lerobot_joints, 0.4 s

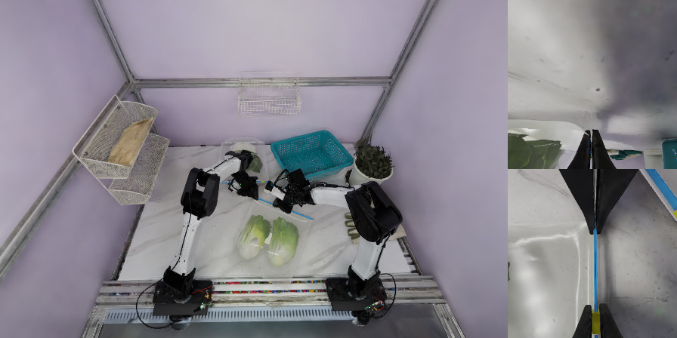R joints 29 105 58 -12 -21 -30, 338 -46 38, 25 54 -80, 91 -42 -1, 6. L joints -24 136 109 -64 29 -90, 380 42 27, -21 -44 -87, 91 -42 -1, 1. Camera -162 52 874, 65 0 -76, -1 -100 -1
{"right_j1.pos": 28.8, "right_j2.pos": 105.0, "right_j3.pos": 58.1, "right_j4.pos": -11.5, "right_j5.pos": -20.5, "right_j6.pos": -30.4, "right_grip.pos": 7, "left_j1.pos": -24.3, "left_j2.pos": 135.6, "left_j3.pos": 109.3, "left_j4.pos": -63.6, "left_j5.pos": 29.1, "left_j6.pos": -90.2, "left_grip.pos": 1}

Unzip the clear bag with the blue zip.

{"right_j1.pos": 32.2, "right_j2.pos": 110.4, "right_j3.pos": 65.6, "right_j4.pos": -12.1, "right_j5.pos": -19.2, "right_j6.pos": -27.0, "right_grip.pos": 0, "left_j1.pos": -24.3, "left_j2.pos": 135.6, "left_j3.pos": 109.2, "left_j4.pos": -63.6, "left_j5.pos": 29.1, "left_j6.pos": -90.2, "left_grip.pos": 0}
